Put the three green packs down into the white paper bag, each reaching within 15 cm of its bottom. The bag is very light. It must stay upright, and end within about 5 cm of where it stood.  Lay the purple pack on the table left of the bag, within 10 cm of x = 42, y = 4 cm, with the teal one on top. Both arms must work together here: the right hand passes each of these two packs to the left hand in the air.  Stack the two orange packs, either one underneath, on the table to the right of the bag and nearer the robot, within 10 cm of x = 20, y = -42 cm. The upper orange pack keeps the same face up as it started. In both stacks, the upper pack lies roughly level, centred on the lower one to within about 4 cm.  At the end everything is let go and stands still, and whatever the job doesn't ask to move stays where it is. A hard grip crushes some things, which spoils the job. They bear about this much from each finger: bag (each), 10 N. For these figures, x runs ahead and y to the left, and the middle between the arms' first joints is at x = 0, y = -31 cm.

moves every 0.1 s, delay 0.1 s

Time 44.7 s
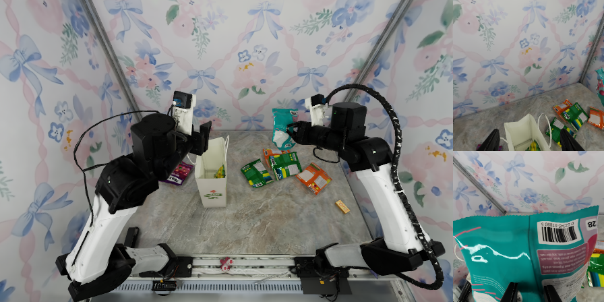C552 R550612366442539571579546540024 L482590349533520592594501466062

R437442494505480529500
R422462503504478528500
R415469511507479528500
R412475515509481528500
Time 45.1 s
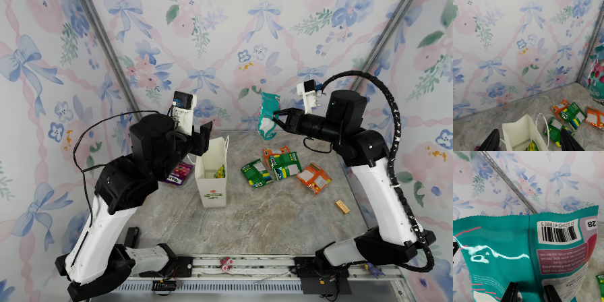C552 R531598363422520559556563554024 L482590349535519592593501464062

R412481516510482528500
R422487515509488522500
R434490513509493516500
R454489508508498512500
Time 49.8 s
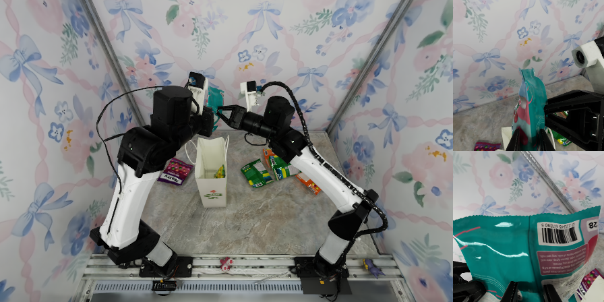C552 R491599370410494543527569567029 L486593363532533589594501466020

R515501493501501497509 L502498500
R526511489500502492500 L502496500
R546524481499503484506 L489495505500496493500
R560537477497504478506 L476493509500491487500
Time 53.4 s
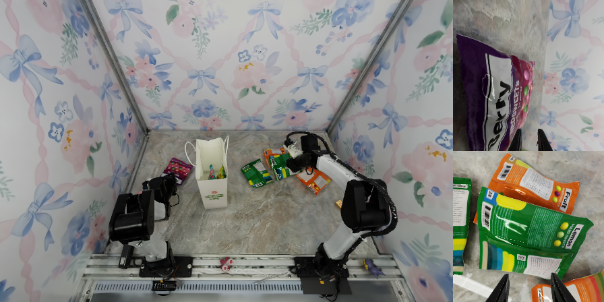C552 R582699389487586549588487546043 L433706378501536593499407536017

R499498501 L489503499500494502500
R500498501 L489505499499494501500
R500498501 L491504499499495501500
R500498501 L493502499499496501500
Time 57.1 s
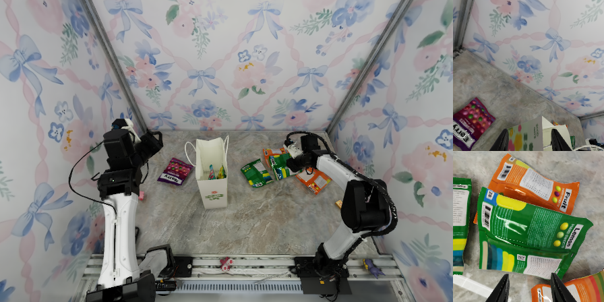C552 R582699389487586549588487546043 L440620366513536592583444510044

L565485474481516537500
L567502477479508536500
L566524481479500536500
L558532488481494537500
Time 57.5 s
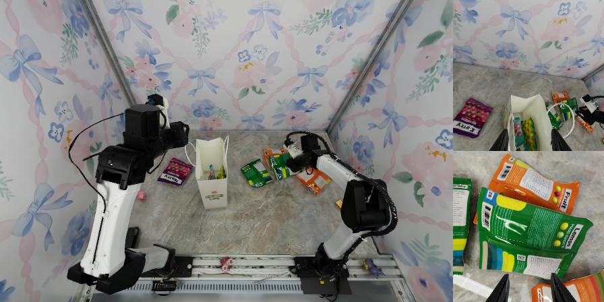C552 R582699389487586549588487546043 L473610358524552582596473488044

L535552497478489528500
L515564504476487519500
L492576507471485511500
L489577507469487504500
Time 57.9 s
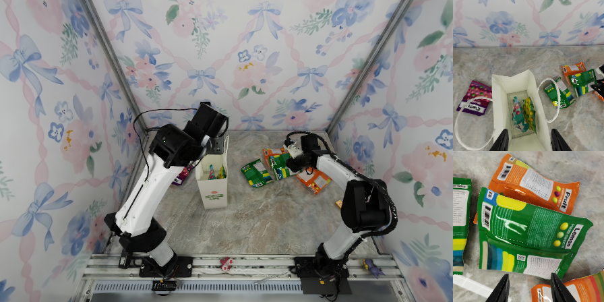C552 R582699389487586549588487546043 L487624358510570570599492494044

L493576507471491500500
L500576505474496499500
L506566502480500497500
L508553503486501496500
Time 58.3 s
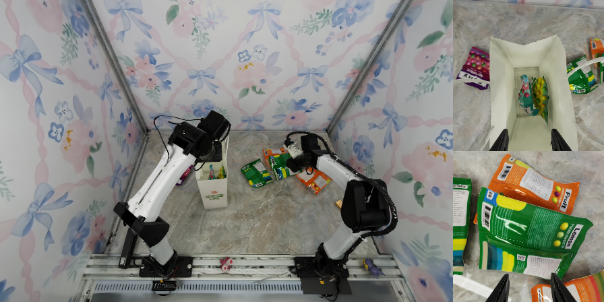C552 R582699389487586549588487546043 L484647360501588547600496505044

L507535504491501495500
L505523503495500496500
L503511502497500497500
L500507500
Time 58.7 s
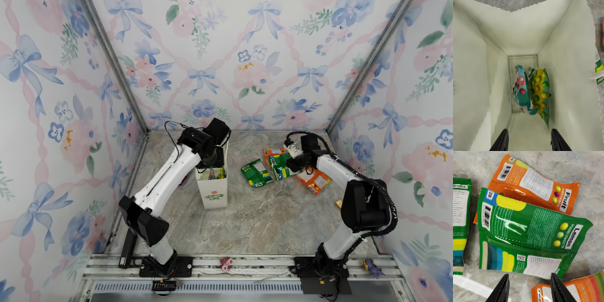C552 R582699389487586549588487546043 L486660361505593537600492505044

L498503500
L497503499
L496503499
L496503498
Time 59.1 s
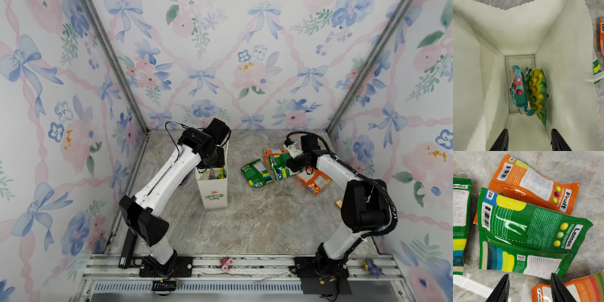C552 R582699389487586549588487546043 L487660361507592538599491505044

L496503498
L497503498
L497503498
L498503498
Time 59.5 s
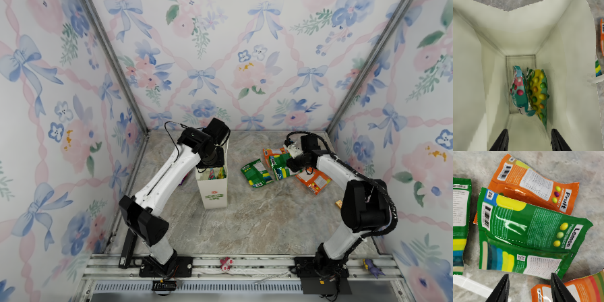C552 R582699389487586549588487546043 L486660361506593537599491506044

L498503498
L499502498
L500502499
hold
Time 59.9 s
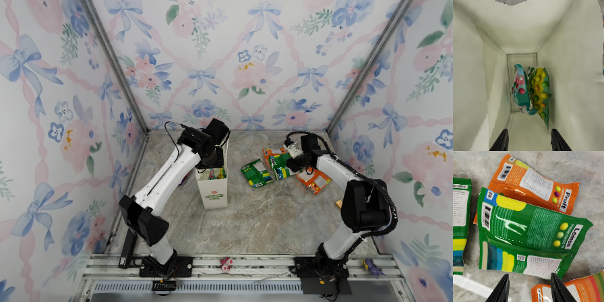C552 R582699389487586549588487546043 L486661361505593536599492506044

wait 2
L501508501
L501516502498501499500
L503529505497501497500
L505533509498501495500
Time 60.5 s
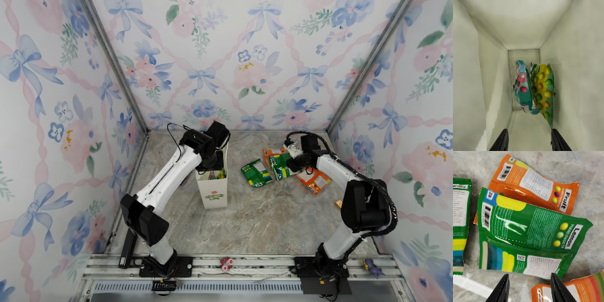C552 R582699389487586549588487546043 L485667360504595531600494506044

L506536510498501494500
L508534510499501493500
L507532510500501494500
L503533508499501497500
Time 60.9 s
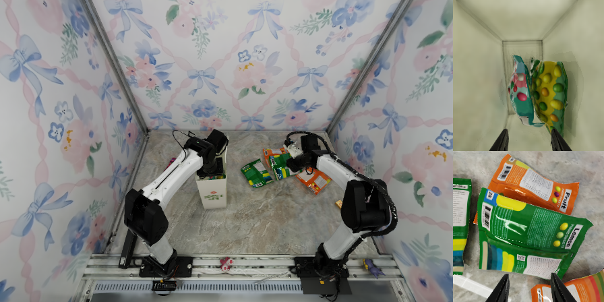C552 R582699389487586549588487546043 L486679361507596526599491506044

L500532505499501501500
L498531506500500503500
L498529508
L498529509
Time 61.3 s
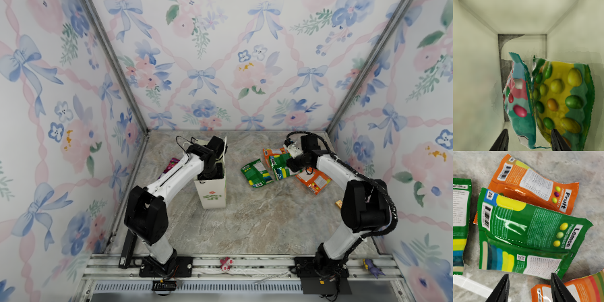C552 R582699389487586550588487546043 L485690361507597523599491505044

L498527509502500502500
L494530504499499504500
L491531499497499506500
L491534497495499507500
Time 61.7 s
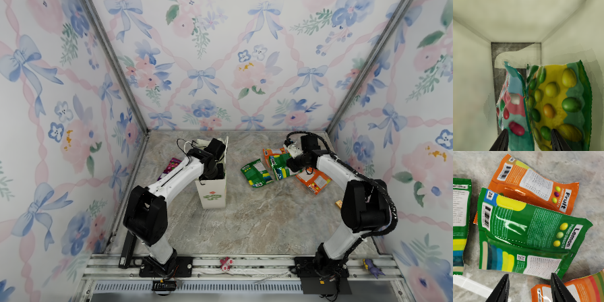C552 R582699389487586550588487546043 L487691363511595529599487504044

L491533497495499507500
L491533497494498507500
L491533497494498507500
L491533497493498507500
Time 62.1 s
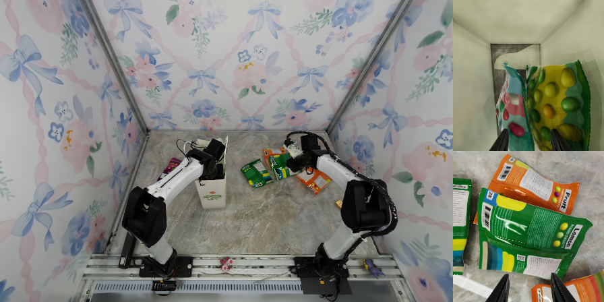C552 R582699389487586550588487546043 L487691364512595530599487503044

L491533497493498507500
L491533497493498507500
L491533497493498507500
L491533497493498507500
L491520497493498507500
L491507497493498507500
L490499496492498509500
L489492495492498510500
L490493495494499508500
